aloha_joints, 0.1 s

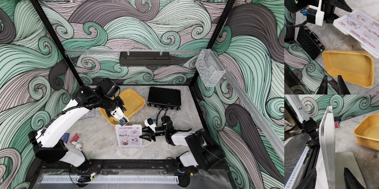R joints 26 82 15 42 -65 -4, 169 -49 137, -6 98 -17, 95 1 -31, 46. L joints -44 88 108 -80 8 102, 226 50 330, 26 -44 -86, -45 74 -51, 15. Camera -127 -56 888, 64 0 -76, 0 -100 0
[-0.775, 1.538, 1.888, -1.404, 0.136, 1.785, 0.17, 0.461, 1.430, 0.264, 0.734, -1.138, -0.062, 0.50]

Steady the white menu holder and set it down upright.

[-0.775, 1.538, 1.888, -1.404, 0.135, 1.785, 0.18, 0.442, 1.417, 0.259, 0.716, -1.151, -0.082, 0.50]
